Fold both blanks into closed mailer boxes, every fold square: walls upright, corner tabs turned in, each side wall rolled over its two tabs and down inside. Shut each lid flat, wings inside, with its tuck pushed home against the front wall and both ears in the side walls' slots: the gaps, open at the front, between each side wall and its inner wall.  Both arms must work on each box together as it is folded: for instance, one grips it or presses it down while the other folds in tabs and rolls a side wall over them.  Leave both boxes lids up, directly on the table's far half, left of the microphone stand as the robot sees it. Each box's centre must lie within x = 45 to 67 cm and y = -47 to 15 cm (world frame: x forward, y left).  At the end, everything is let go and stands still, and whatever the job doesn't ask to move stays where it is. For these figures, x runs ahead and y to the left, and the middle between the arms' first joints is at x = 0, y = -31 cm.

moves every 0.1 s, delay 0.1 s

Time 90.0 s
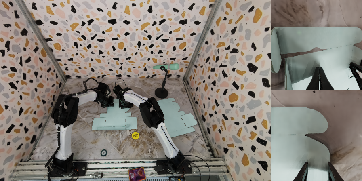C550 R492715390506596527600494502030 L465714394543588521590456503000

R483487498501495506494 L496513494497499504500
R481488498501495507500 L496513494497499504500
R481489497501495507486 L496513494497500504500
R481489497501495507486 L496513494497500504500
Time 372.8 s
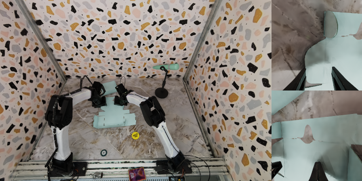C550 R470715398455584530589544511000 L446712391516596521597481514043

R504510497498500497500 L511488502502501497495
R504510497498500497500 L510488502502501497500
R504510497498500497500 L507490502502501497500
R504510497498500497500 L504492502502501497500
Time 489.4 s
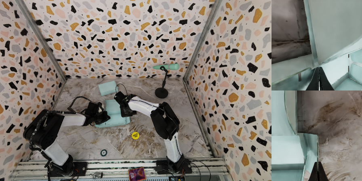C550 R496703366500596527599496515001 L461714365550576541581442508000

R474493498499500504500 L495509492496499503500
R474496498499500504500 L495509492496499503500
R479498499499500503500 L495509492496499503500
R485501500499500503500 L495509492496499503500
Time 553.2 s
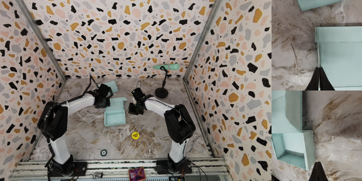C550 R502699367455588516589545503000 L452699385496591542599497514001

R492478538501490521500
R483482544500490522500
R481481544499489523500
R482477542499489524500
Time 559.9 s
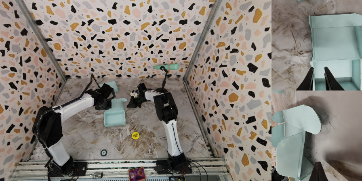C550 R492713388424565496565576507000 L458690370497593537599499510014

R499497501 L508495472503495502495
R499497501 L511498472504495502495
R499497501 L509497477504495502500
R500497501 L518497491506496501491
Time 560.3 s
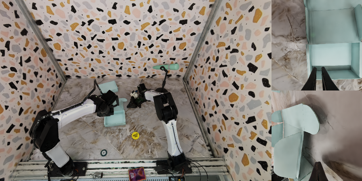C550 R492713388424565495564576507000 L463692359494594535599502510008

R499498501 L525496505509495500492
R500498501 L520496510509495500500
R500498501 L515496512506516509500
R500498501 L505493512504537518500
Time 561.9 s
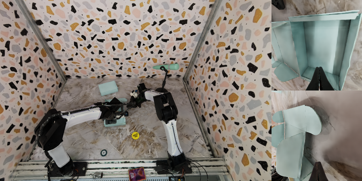C550 R492712389424565496564576507000 L469704359502592538512538408000

L518495515509504489500
L514505514507502491500
L509513511506501494500
L507515512505500495500
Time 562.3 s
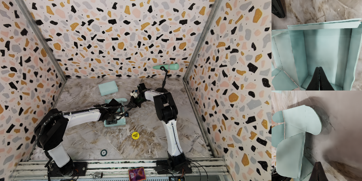C550 R492712389424565496564576507000 L472707360509591542511541409000

L506516512504500495500
L506514512504500495500
L506508511504500495500
L507505510504500496500
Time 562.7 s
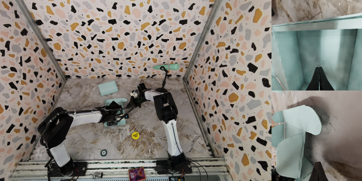C550 R492712389424565496564576507000 L472713361510590542511541409000

L506504509504500496500
L505504508504499496500
L504505506503499497500
L504505506503499497500
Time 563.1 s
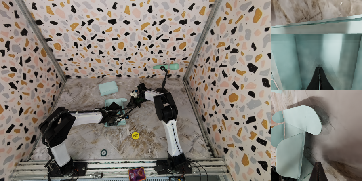C550 R492712389424565496564576507000 L472714362511590543511542410000

L503508504503499497500
L502510503502499498500
L502510502
L501510501
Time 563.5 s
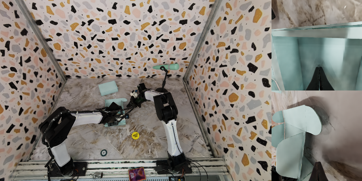C550 R492712389424565496564576507000 L473714363512588545512544411000

L500510500
L500510500
L500510500
L500510499
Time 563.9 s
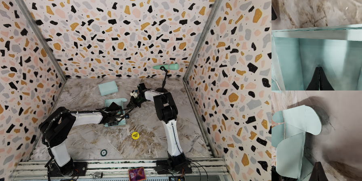C550 R492712389424565496564576507000 L473714363513588546512545411000

L499510498
L499510498
L499510497
L499510497
L499510497
L498510498
L498510498
R494502499 L498510498
R489503499 L499510497
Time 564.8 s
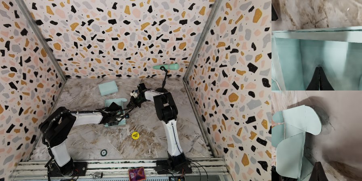C550 R492712389424565496564576507000 L473714364513588546512545411000

R484505500 L499510497
R480505500501499500500 L499510497
R480503501 L498510498
R482500503 L498510498
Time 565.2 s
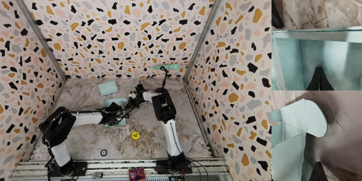C550 R487714387424564493564576506000 L473714364513588546512545411000

R484498505503501500500 L499510498
R484499506503501500500 L499510497
R487499510503501499500 L499510497
R490499513503501499500 L499510497
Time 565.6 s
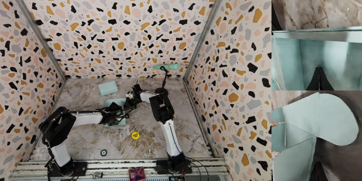C550 R482713387423564492563577506000 L473714364513588546512545412000

R494490518503501499500 L498510497
R496480519503501499500 L498510496
R497475519 L497510495
R498475517 L497510494497500501500
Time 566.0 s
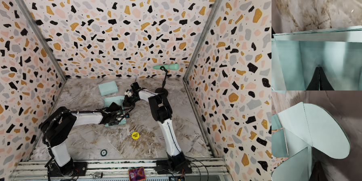C550 R480709392423564494564577507000 L474714365513587548513547413000

R500472506 L497510492496501501500
R502470496 L497510492496501501500
R503467491 L497510491495501501500
R502458492 L497510491495501501500
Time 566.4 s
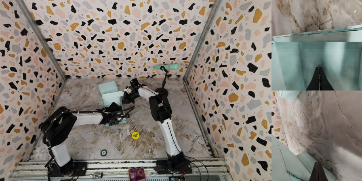C550 R480706392424565493565576505000 L474714365513586549514547413000

R503445488504500500500 L497510491495501501500
R503436482506500501500 L497510491495501501500
R503438478506500502500 L497510491495501501500
R503448474505500502500 L497510491495501501500
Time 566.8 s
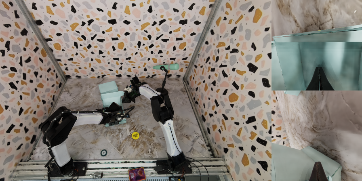C550 R481694389425565494565576505000 L474714365513586549514547413000

R501471477503499501500 L497510491495501501500
R500490481 L497510491495501501500
R501496483 L497510491495501501500
R501492483 L497510491495501501500
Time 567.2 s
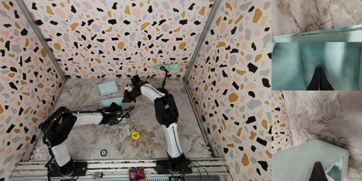C550 R482691383425565493565576505000 L474714365513586549514547413000

R500489485504500501500 L497510491495501501500
R499485489507500502500 L497510491495501501500
R499483493507500502500 L497510491495501501500
R500484494507500502500 L497510491495501501500
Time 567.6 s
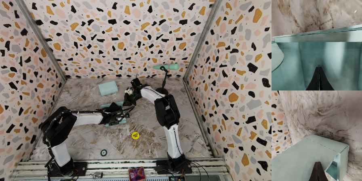C550 R482693378425566491566575503000 L474714365513586549514547413000

R499486497506500502500 L497510491495501501500
R500488497506501502500 L497510491495501501500
R503492509506500501500 L497510491495501501500
R508495519506500501500 L497510491495501501500
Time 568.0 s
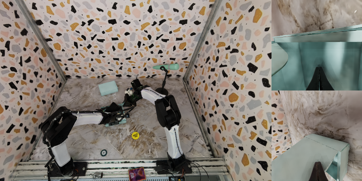C550 R483693378425565492565576504000 L474714365513586549514547413000

R510496526506500501500 L499496489495501501500
R512503529505500501500 L500482487495500501500
R512507519 L501472486495500501500
R508505508 L502462487496500501500
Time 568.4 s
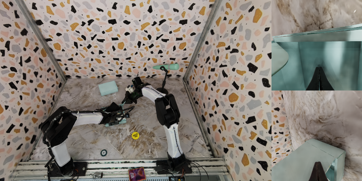C550 R485693385424565495565576506000 L473714363511588546513544411000

R503499501 L504449485
R501495501 L506436488503500497500
R500495502 L507437493506499495500
R501496502 L505436491506498496514
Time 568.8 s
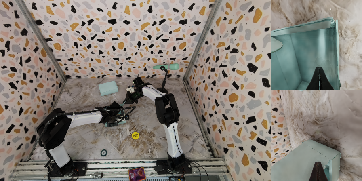C550 R485694385424565495564576508000 L473706357509591541511540409000

R501498501 L503439486504498497508
L502445488504498498505
L499442486504497499508
L496440484504496500511
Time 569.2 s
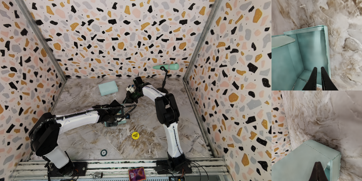C550 R485694386424565495564576508000 L474697351509592538510537408011

L496444485504496501506
L493439491503495501511
L489436496502495503511
L489441500503495502506
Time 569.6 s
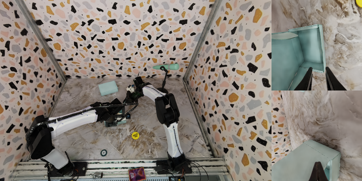C550 R485694386424565495564576508000 L474685347505593536511535407028

L486443502501496504511
L482447503498496506510
L483450505499496506505
L482461516498496505509
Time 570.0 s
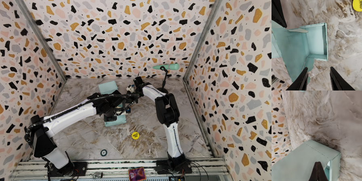C550 R485694386424565495564576508000 L474671349501594534513533407038

L480473520497498505509
L483479525497499504505
L487481519
L491480514500502500510
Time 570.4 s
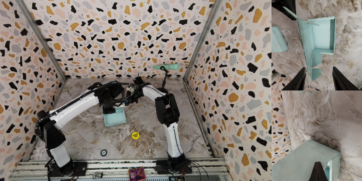C550 R485694386424565495564576508000 L470669357494596528516529405046

L493479511500502499510
L495480513501502499505
L495481512501501499500
R500498501 L495482509
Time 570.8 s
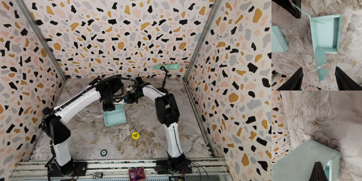C550 R485694385424565495564576508000 L469669361493597525515526404056

R500498501 L495481508502501499500
R500498501 L495480508502501498500
R500498501 L495480509502501498500
R500498501 L495481507502501498500
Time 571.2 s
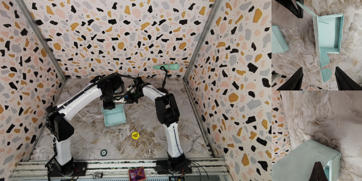C550 R485694385424565495564576508000 L469669364493597523515523404056

R500498501 L495482503503502498500
L496481501503502498500
R500498501 L496481500504502498500
L496481500504501498500
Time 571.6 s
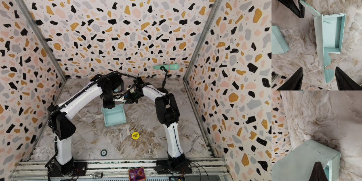C550 R485694385424565495564576508000 L468669365493597521514522404056

L496481501504501498500
L497481501504500498500
L497484501504500498500
L498489499503500499500
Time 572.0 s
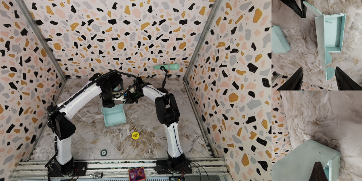C550 R486694386424565495564576508000 L468666365494597523514524404056

L498492498
L498494499
L499497500
L500499500
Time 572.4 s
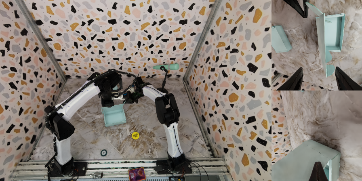C550 R486694386424565495564576508000 L467664365495597524514525404056

hold
hold
R514493501501503500500
R528488501502505500500
R540485501502507499500
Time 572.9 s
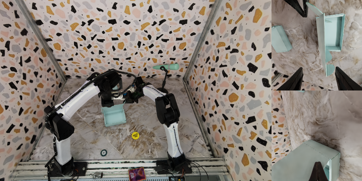C550 R488692386424564497564576507000 L467664365495597524514525404056

R534491500502506499500
R529493489502509498500 L499510499503498501492
R525495477501511498500 L498520498506496501492
R519496479501511497500 L498520498506495501495
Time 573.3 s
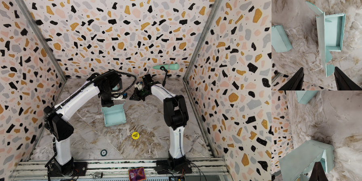C550 R500685384423564506564577503000 L466667363493597525515525404049

R512495483505515498500 L503522502509493500492
R510500485508520497500 L506523506511492499492
R511509479506525497500 L505522505509494500476
R509506482508527497500 L505515507507495499479
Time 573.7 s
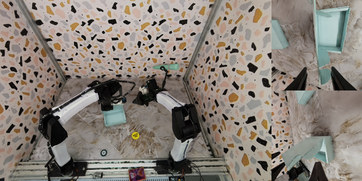C550 R505682374426564521565576495000 L465675361489595529519531407031

R503503490510527498500 L506506509506497498469
R501504494510528498500 L504503507504498498479
R497510498509527498500 L503501504502498499495
R495517499508526498500 L502502502
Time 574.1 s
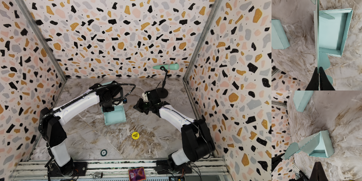C550 R504682366434563541565575488000 L466675363490594533521534408001

R493518500508525498500 L502502501
R492517501508525499500 L501502501
R492511501509525499500 L502502501
R493507500510525500500 L502502501
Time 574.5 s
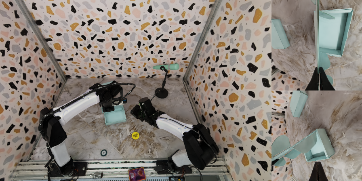C550 R499687361444563554564574480000 L466675363490594533522535409001

R494504499511526500500 L501503501
R496502498511526500500 L501503501
R496501499510527500500 L501503501
R497503499510527499500 L500503500
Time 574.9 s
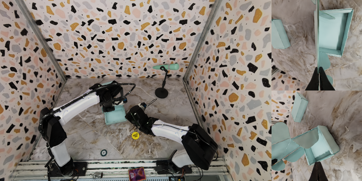C550 R494687357453558567560576476000 L466675364490594534523535409001

R493508504509527498500 L500503500
R489509509508525498500 L500503500
R488505513508523499500 L500503500
R495502512508518499500 L500503500
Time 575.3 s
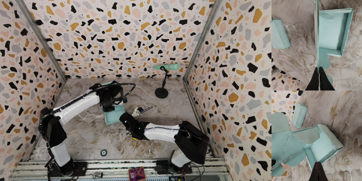C550 R488689356467555576556577469000 L466675364490594534523535409001

R498503509507516498500 L500503500
R499506507506514497500 L500503500
R497508505505513497500 L500502500
R498511503504511496500 L500502499
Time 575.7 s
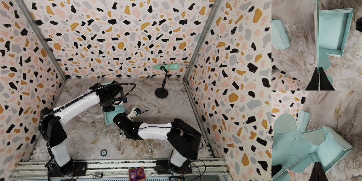C550 R484687358473551582551580467000 L466676364490593534522535409001

R500512503504511495500
R500512503504511494500
R499512502504511494500
R502512502503509494500
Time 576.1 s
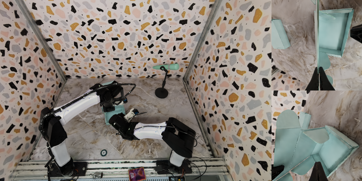C550 R481687358477549584548581466000 L466676364490594534522535409001

R506512501503507493500
R509513502503506493500
R508512501503505493500
R507512501502505493500
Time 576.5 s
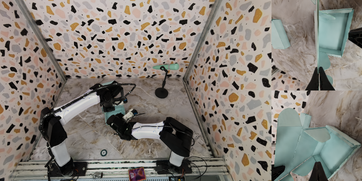C550 R481687358479549585547581465000 L466676364490594534522535409001

R507513501502505493500
R506511501502504494500
R505505501502503496500
R503500501502502498500
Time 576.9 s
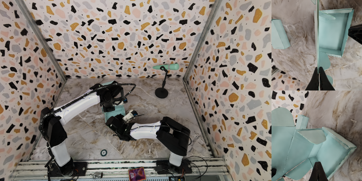C550 R482691358484549586550579464000 L466676364490594534522535409001

R502499500
hold
hold
hold
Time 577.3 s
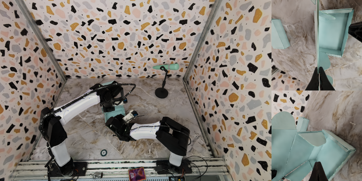C550 R483690359486548587550579465000 L466676364490594533522535409001

hold
R497509508502502505500
R494517517505504510500
R492520522508506514500
R494517524509507517500
